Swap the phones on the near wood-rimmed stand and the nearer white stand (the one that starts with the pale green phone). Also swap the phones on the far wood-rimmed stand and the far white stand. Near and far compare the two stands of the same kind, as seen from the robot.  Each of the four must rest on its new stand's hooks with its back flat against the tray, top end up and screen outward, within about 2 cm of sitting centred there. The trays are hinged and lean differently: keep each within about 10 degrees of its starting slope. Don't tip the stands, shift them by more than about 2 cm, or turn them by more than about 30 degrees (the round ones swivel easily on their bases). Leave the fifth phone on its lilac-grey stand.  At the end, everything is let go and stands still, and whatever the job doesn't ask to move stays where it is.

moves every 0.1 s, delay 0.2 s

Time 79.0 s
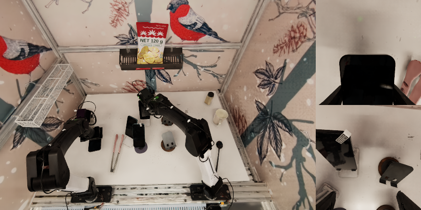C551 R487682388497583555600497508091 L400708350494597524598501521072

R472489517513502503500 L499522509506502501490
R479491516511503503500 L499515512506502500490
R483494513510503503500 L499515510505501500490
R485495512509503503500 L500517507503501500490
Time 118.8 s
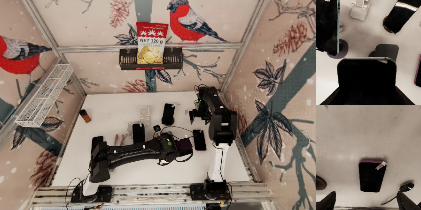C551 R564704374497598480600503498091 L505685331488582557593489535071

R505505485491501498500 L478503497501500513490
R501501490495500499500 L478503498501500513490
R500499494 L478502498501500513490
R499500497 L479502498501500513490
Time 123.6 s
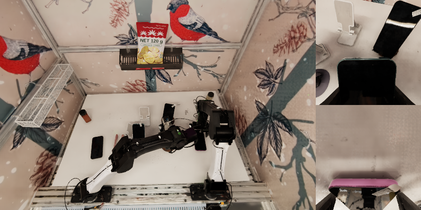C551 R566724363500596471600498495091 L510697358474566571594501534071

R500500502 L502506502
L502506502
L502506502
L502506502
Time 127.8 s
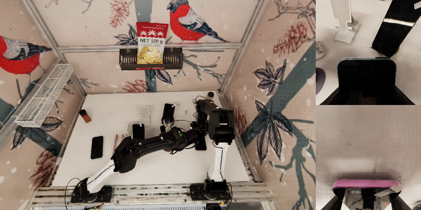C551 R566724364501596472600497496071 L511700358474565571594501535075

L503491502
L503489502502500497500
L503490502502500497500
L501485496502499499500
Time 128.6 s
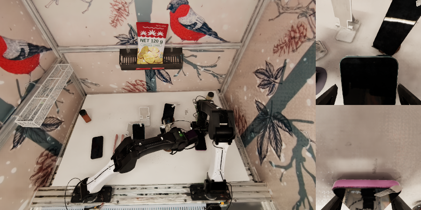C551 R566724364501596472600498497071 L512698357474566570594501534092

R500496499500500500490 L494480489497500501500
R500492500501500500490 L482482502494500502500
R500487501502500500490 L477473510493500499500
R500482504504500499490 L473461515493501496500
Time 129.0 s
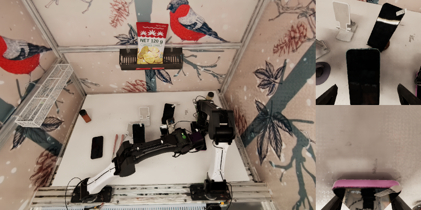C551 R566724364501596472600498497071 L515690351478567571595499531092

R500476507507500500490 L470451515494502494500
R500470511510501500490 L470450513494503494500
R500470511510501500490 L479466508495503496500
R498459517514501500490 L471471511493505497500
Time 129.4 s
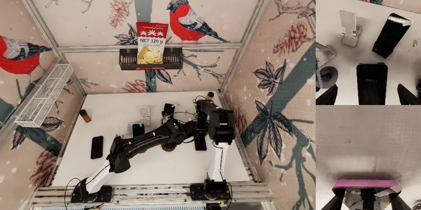C551 R566722364501596472600498497071 L506677358481572566595495532092

R497451522518502499490 L462470514491506498500
R491445529521502499490 L454468516491506497500
R486442534523503500490 L455466517493506495500
R481444535522503500490 L459473512494507496500
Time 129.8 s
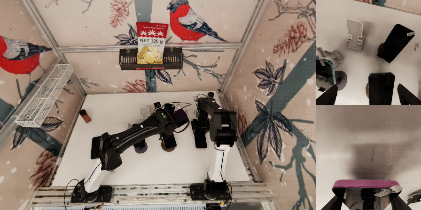C551 R566715368501598481600498496071 L496671362483578561595497530092

R484456526517503500490 L476485505495508497500
R482458525517503500490 L477493505495508497500
R479457526518503500490 L473496506494507498500
R473452532520503501490 L465494508494507497500
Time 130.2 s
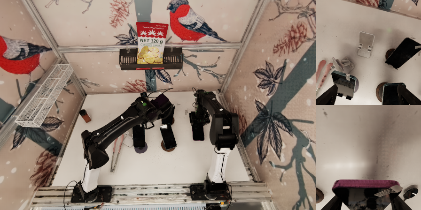C551 R560705376502600495600498495071 L483665366487582556596498526092

R477454530520503501490 L471490508497505496500
R476454530520504501490 L471493504497506496500
R475456530520504501490 L471498502497507496500
R469453534521504501490 L467503502495507497500
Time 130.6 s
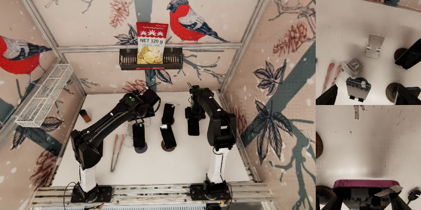C551 R553699381501600504600499495071 L472665369488585551597498525092

R474459530519503501490 L473500504497505497500
R472464529518504500490 L474502503498505496500
R471470528517504500490 L474507500498506497500
R465469532519504500490 L468511498497506497500
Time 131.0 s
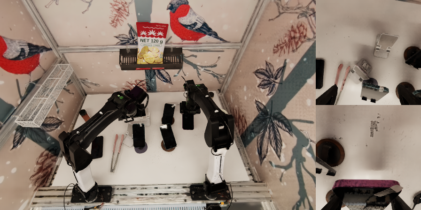C551 R543690388501598517600500495071 L459668370490589545598501522092

R470473529517504500490 L475505501499505496500
R468474529518504500490 L476506501499505496500
R466474529519504500490 L477509498499505496500
R460472530521503500490 L471515495498505496500
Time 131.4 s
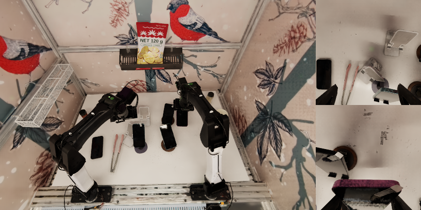C551 R535687391502597524600499495071 L450672369490591541598502520092

R465473527519503501490 L476510497499504497500
R464471524520503502490 L479510497500504496500
R463470522520503502490 L480512496501504496500
R457468521521503502490 L474518492499504496500
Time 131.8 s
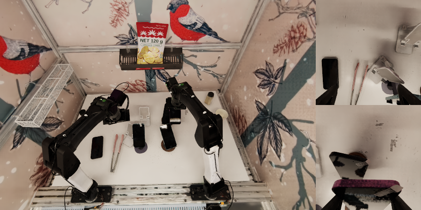C551 R523685394503595532600498497071 L440678367491593535598502518092

R462469520519502503490 L478512495500503496500
R462468515519502504490 L480511495501503496500
R464466511519502504490 L480513493502504496500
R459463508520502504490 L475518489501503497500
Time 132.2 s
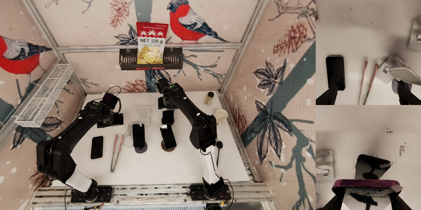C551 R512682394503592539600496499071 L431685364492595531598502518092

R462464509519502505490 L479513493502503497500
R463464506518501506490 L481513493503503497500
R466465504517502506490 L479514492503503497500
R464464501518502506490 L474518487502503497500
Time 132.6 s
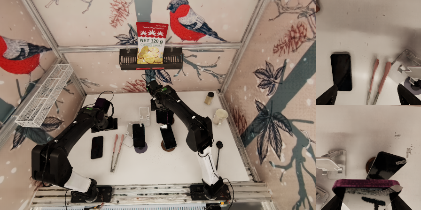C551 R501679391503589546600496503071 L422691360493596528599502517092

R469465503517502506490 L480512492503503497500
R471467501516502507490 L482512491504503498500
R476467502515503507490 L482512490504502498500
R477466503516503507490 L478514487503501498500
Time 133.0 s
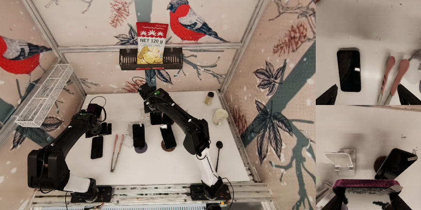C551 R492677386502587550600495506071 L412698354493597525598502517092

R479467504515503507490 L483509491503501498500
R481468505514502508490 L488507494504502498500
R485468507513503508490 L491505495504502498500
R487469508513503508490 L491506494504501498500
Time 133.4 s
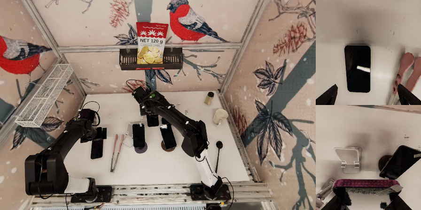C551 R488676383502585552600494507071 L406702350493597524598502519092

R487469508513503508490 L492505495504501499500
R487469508513503508490 L494504496504501499500
R489469509512503508490 L497501499504501499500
R491469511512503508490 L497500500504501498500
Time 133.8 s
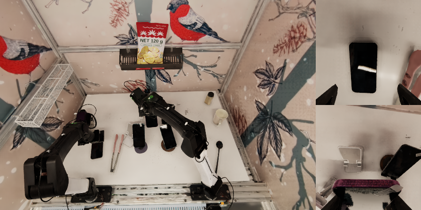C551 R486676381502585553599493508071 L402705346493597523598503519092

R492470512512503508490 L497501499504500498500
R492470512512503508490 L496502497503500498500
R492470512512503508490 L497502496503500499500
R492471510511503508490 L498501498503500499500
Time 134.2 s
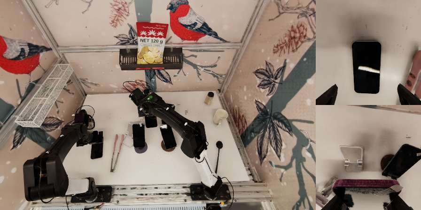C551 R486676381502584554600493507071 L401705346493597524598502520092

R493474508509502507490 L500500499503500498500
R496479505507501506490 L501499500504500498500
R499484502504500504490 L501499501504500498500
R501491500502500502490 L502499501503501499500
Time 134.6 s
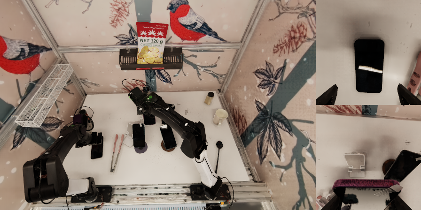C551 R483670384498579561600499504071 L400706345493597523598502520092

L502499502503500499500
R501506499 L502499501503500499500
R500508499
R500508499
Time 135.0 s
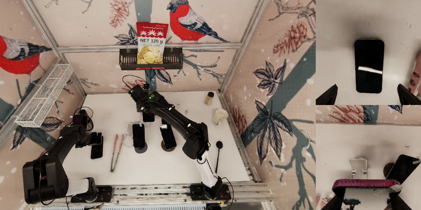C551 R484667384497578563600501504071 L400706345493597525598502520092

R500507499
R500507499
R500507499
R500507499
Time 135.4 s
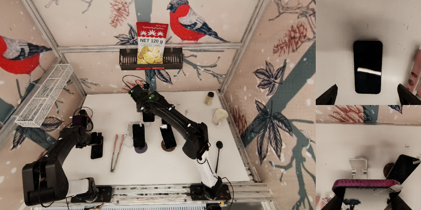C551 R484667384497578563600501504071 L400705345494596527598501519092

R500507499
R500507499
R495509509502500500490 L499509506502500499500
R489512518506500500490 L498517513504500499500
R482517529509500501490 L497529515503500499500
R479520537512500501490 L497537515
R478520539513500501490 L498536514
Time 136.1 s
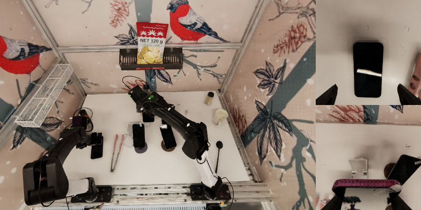C551 R481671388497576565600501504071 L400711347495596528598500520092

R481517537513500501490 L498530514502501499500
R485509533512501501490 L498520515503501500500
R490506528510501501490 L499514512
R494504524509501501490 L500512507501501500500
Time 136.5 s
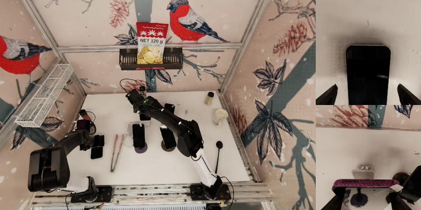C551 R475680395497571570600499505071 L399721349496596528598499520092

R495502521508501501490 L501511504
R496501519507501501490 L501511502
R498504518505501501490 L501510500
R500505516504501500490 L502508499
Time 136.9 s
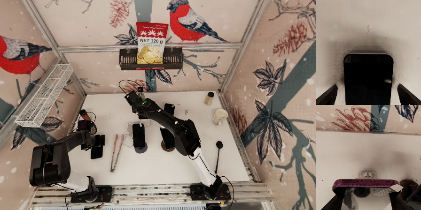C551 R473682398496568573600500506071 L399723350495596529598499520092

R501504515504501500490 L502506499
R502503515504501500490 L501505500
R502503514504501500490 L501505500
R502503513503501500490 L502505499
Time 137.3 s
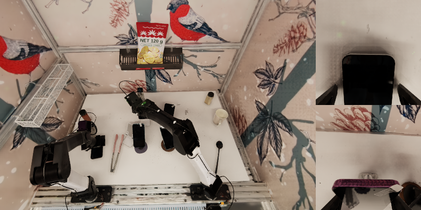C551 R472684400496568573600499506071 L399723350495596529598499520092

R502502511 L502504499
R502501510 L501503499
R502498509503501500490 L501503499
R502496509503501501490 L501503499
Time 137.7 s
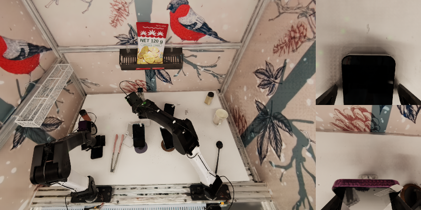C551 R473686401497568573600499506071 L399724350495596529598499520092

R502496509503501501490 L501503499
R502497508503501501490 L501503499
R501498506 L501503499
R500499503 L501503499
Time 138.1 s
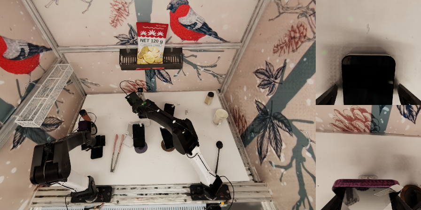C551 R473685403497566575600499505071 L399724350495596529598499520092

L501503499
L501503499
R500502499 L501503499
R500502499 L501503499
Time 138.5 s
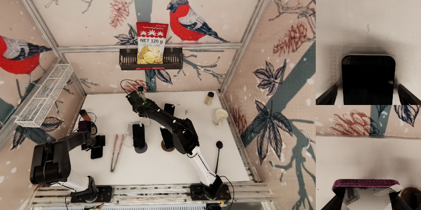C551 R473684404496565576600500505071 L399724350495596529598499520092

R500502499 L501503499
R500502499 L501503499
L501503500
L501503499
L501503499
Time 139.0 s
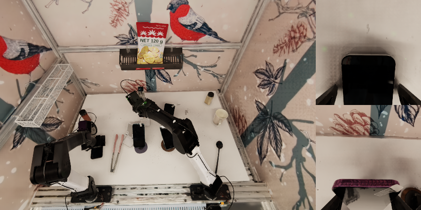C551 R473685404497565576600500505071 L399724350495596529598499520092

R500505502 L501504500
R499508506 L501505500
R499512506 L501505500
R499512506 L502504499
R499504505 L502505498
R499501502 L502505498498500499464
R499502501500500502490 L502504497498500499464
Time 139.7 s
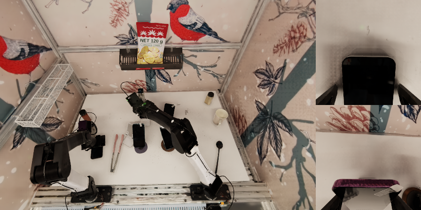C551 R473690404498567574600498505071 L399724351495595529598499520092

R499501500 L504504496498500498479
R499499500 L504504495497500498485
R499502499 L504504495497500498485
R499502498 L503504495497500498485
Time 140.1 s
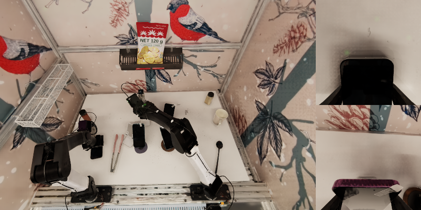C551 R473692404498567574600497505071 L398724351494595530598500520071

R499501497 L503504495497500498490
R500500496 L504504496497500498490
R501500496 L504504496497500498490
R501500496 L504504496497500498490
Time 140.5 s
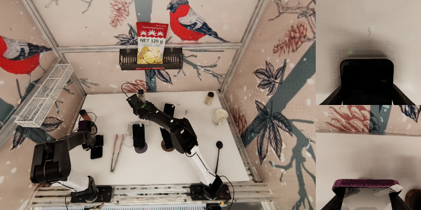C551 R473692405498565576600499504071 L398724351494595530598500520072

R501500495 L503504495497500498490
R500500495 L503504495497500498490
R500500496 L504504495497500498490
R501500496497499500490 L504504495497500498490
R501500496497499500490 L504504495497500498490
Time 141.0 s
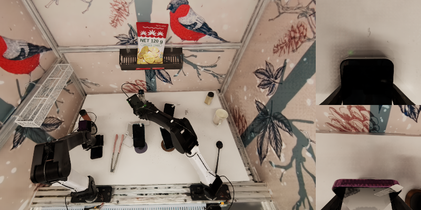C551 R473692405498565576600499504071 L398724351494595530598500520072

R500500496 L503504495497500498490
R500500497 L504504495497500498490
R501500498 L504504495497500498490
R501500498 L504504495497500498490
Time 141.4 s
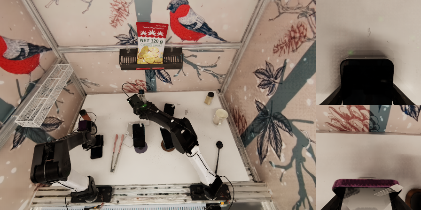C551 R473692405497566575600500504071 L398724351494595530598500520072

L503504495497500498490
L503504495497500498490
L504504495497500498490
L504504495497500498490
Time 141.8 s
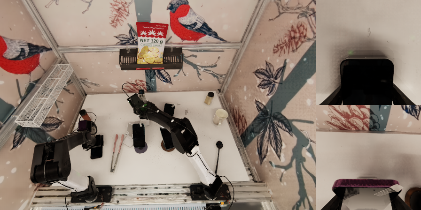C551 R474692404497567574600500504071 L398724351494595530598500520072

L504504495497500498490
L504504495497500498490
R500500501501500500522 L504504495497500498490
R500500501501500500522 L504504495497500498490
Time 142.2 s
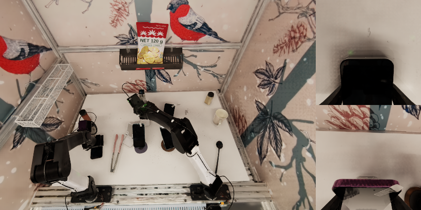C551 R474692404497568574600500504073 L398724351494595530598500520072

R500499501501500500517 L503504495497500498490
R498497503 L503504495497500498490
R497496504503500502500 L504504495497500498490
R497496504503501502500 L504504495497500498490
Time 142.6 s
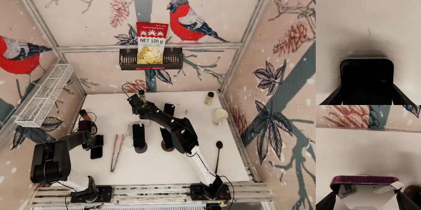C551 R474693403498569573600498505091 L398724351494595530598500520072

R499492498 L504504495497500498490
R501488491502502501500 L503504495497500498490
R499478479500500501500 L503500499499500498490
R495466471500498503500 L503496502501500499490
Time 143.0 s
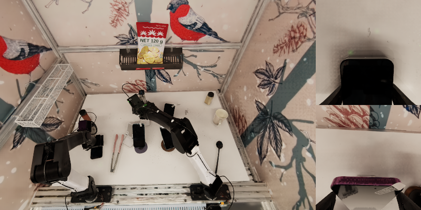C551 R475694403498569573600498505091 L398724351494595530598500520072

R494469474500498503500 L503495502
R494465481500496507500 L502491505503500499490
R494465489498494510500 L501486507505500499490
R493463491497491511500 L500482509507500500490
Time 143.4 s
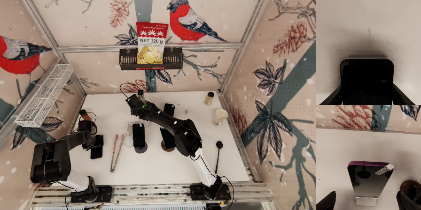C551 R472682396492567574600502509091 L398724351494595530598500520072

R491453490497487515460 L501472514510501500490
R489443491497484518460 L500462518514501501490
R489438492498481519462 L504449522519505502490
R487437490498479520482 L509439526522508503490
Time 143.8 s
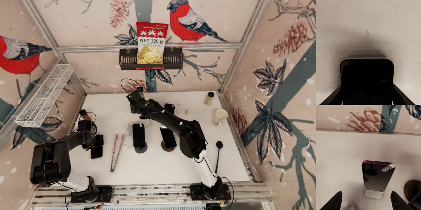C551 R470671393475568569597516520048 L399720353495594535598498519072

R485446485498476518491 L517435525524513503490
R484454481498475516500 L524435524524516503490
R484463479497474515500 L529438521523518503490
R484466478498474514500 L530441519522519503490
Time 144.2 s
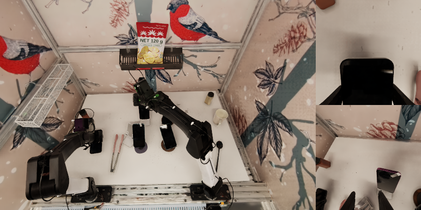C551 R468657391453563562588531535035 L402708357497587550600497510072

R487472482499479512500 L523450516518515502490
R487474480499479511500 L524450516518515502490
R487474478499479512500 L528447516520516502490
R489477481499482510500 L525451515519513502490
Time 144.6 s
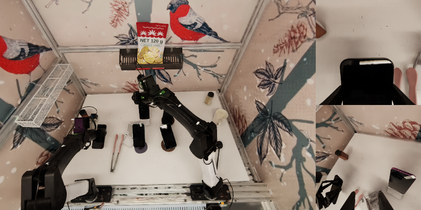C551 R465651387436559549576541550035 L410699360505580560600499493072

R491478481499482510500 L527446516521514502490
R490480480499482510500 L529444518523515502490
R492482483500485509500 L525447518522513501490
R493482483500486509500 L528441519524515501490
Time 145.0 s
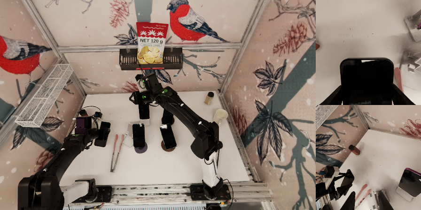C551 R462648381424555535563549561035 L419692361515574566597502476072

R493483483500486509500 L530437519525516501490
R495485486501488508500 L527440518524514501490
R495486487501489507500 L530437518526515500490
R495487487501490507500 L531435517527515500490
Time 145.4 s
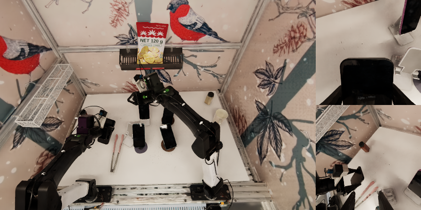C551 R461646378418551526554553566035 L426686363523568570593505464072

R496486489501491506500 L527439515524513500490
R496486489501492506500 L530433515526515500490
R497485490501492506500 L530430514527515499490
R498486491502493505500 L527434512526514499490
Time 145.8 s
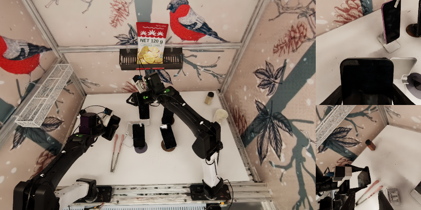C551 R460645375415548519547556569035 L435679365533560573587512452072

R499486492502494505500 L526435510525513499490
R499486493502495505500 L523438509523511498490
R499487494502495505500 L523439508523511498490
R500488495502496504500 L518443507521509498490
